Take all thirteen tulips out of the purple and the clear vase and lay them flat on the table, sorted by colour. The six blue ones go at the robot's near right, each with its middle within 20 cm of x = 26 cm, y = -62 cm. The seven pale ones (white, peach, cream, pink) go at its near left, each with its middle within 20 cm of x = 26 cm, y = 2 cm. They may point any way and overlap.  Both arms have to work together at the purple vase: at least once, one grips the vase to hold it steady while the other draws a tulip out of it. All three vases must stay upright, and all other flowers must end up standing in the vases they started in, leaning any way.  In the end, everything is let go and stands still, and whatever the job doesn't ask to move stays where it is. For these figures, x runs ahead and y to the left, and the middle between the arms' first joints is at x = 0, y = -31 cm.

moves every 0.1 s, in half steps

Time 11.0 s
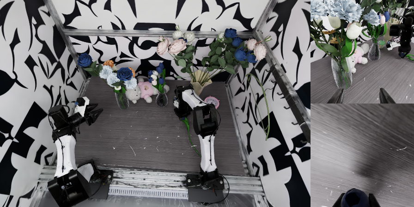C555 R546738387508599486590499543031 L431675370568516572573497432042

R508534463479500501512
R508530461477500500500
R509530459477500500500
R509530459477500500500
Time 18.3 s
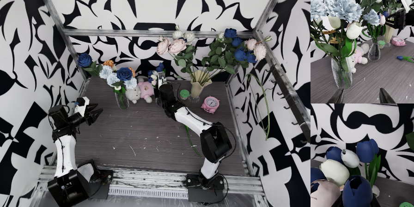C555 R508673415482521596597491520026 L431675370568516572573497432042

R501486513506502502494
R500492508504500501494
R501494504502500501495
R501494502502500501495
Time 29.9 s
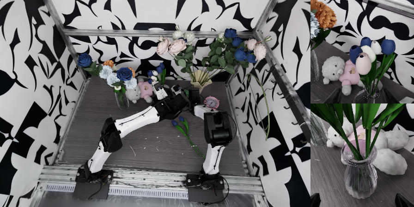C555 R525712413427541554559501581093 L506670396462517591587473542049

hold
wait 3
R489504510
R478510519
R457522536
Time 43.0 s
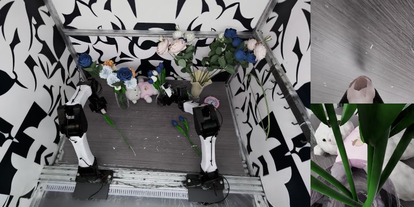C555 R510721425427542554559501580067 L420727392514599493582492557020

L492590498467520508490
L495572478478514507490
L496558482486508507490
L498542485493504504490
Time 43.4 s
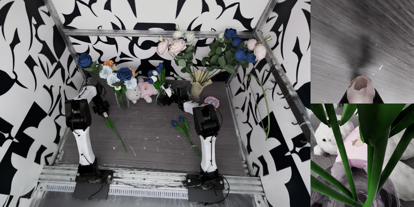C555 R510721425427542554559501580067 L419739391512598482585498552020

L497534487495504505490
L496524491497504505519
L496516493497504505519
L496510491495502505514
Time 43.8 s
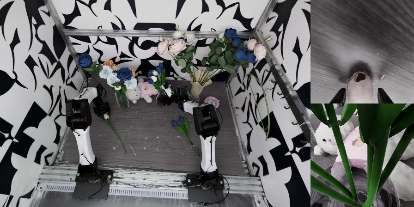C555 R510721425427542554559501580067 L419742392512598484586498551037

L496506482493500504500
L497504479491500504500
L497504479489500503500
L499502481491500504500
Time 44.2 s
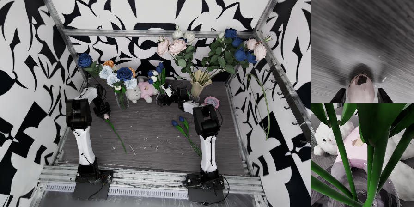C555 R510721425427542554559501580067 L419743392511598484586499551037

L500500484491500502500
L502498486494500500500
L501498490
L500498494
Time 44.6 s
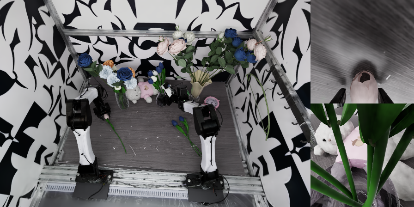C555 R510721425427542554559501580067 L419743390510598481586501550037

hold
hold
hold
hold
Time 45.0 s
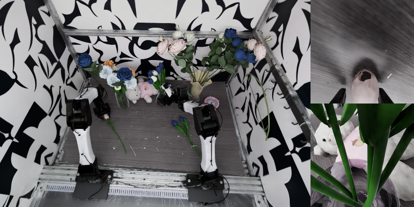C555 R510721425427542554559501580067 L419743390510598480586501550037

R500500500500500500527 L499482504
R500500500500500500527 L497466505
R510494492500500500515 L495434505506498493500
R523488483 L492406508514498485500
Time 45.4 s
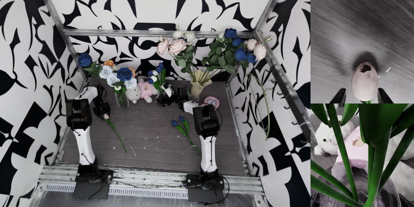C555 R510721425427542553559501581093 L419741389510597479586502550037

R548472461 L495394497531498469500
R574458445 L496380491549498457500
R581452443 L506378487565504451500
R574456445 L517384498577514452500
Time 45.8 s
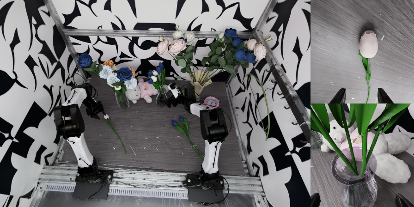C555 R521713418427540555561500579093 L417726383528596495583478552037

R539476454503500495500 L528394510585524460500
R512494462502502492500 L531396514590528466500
R484486467515516483500 L531396516596532474500
R467468469527530474500 L530390518600534481500
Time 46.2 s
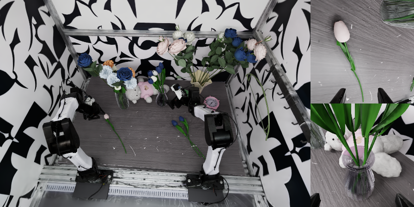C555 R523709412430541559563495578093 L421714379544587523581450531037

R449444472545546470500 L525390517603534488500
R446424486557558472500 L525388517603536492500
R455422497562568477495 L524390512604536496500
R467428502560576483495 L522390510605536501500
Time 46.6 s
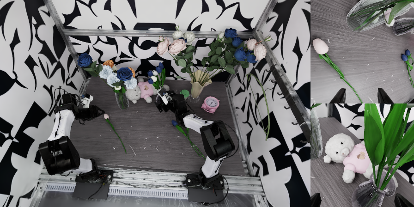C555 R508700405443533575570471565091 L424704377552572546580440502037

R479428503558582491492 L521390506606538507500
R484420500559586497492 L520386501609538512500
R488426497554588506492 L519386497607538518500
R488432497548590513492 L521386491608538522500
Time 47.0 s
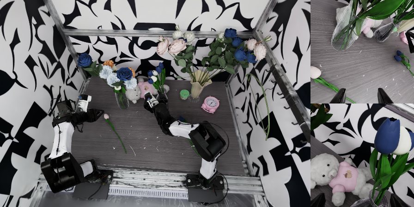C555 R494689402473507596584454527078 L427693374559548565579451464037

R492422492543590526492 L521388485605538526500
R492416483537590539492 L522390481604536529500
R507434481527576540492 L518404480592532528500
R518460480516562535492 L517416484578526525500
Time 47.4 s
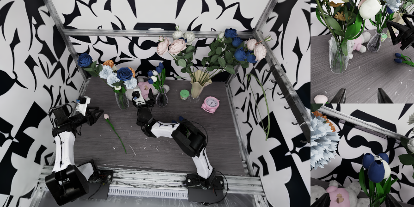C555 R485675400503486599594465493067 L430684372564530571577474442037

R532494488503544519492 L511434490557520519500
R532514496497530510492 L508448494542514513500
R525524500496520501492 L505456495532510511500
R514528502495514497492 L503462495527508509500
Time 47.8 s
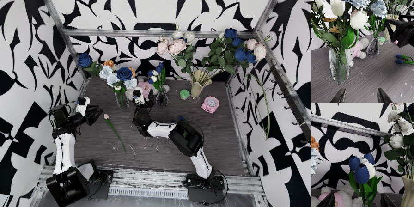C555 R489671398520483597594477477054 L431680371567522571574486435037

R507530504495510497494 L503464495525508509500
R503530505493508494500 L503466495523506508500
R501526504495506495500 L503470497521506508500
R499514502 L501478498515504504500
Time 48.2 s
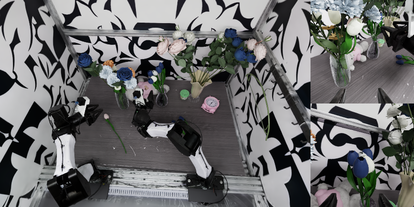C555 R489674399523485596593474474050 L431676370568518571573494432037

L500488500510502503500
L499496502
hold
hold
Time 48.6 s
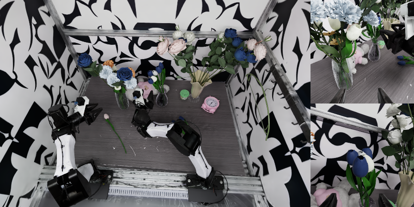C555 R490675399524485596593474473050 L431675370568516571572498431037

L500506500
L500504500
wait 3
R503498513
R506496524
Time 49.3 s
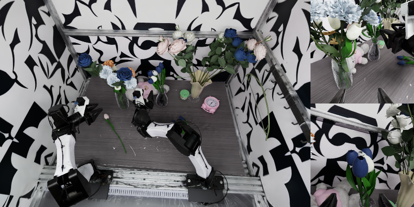C555 R490674399524485596593474473050 L431675370568516571572497431037

R512492549
R517494569
R515498576
R512502573497494497500
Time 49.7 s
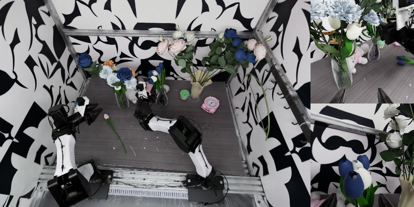C555 R494671409527484595592476470050 L431675370568516571572497431037

R500508556495492497500
R493510542495492497500
R490512524495492497500
R490514514497494497500
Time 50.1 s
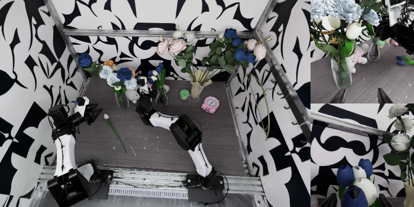C555 R495670415525484596592474472050 L431675370568516571572496431037

R494514509496494499500
R496510507
R497510505
R498508506
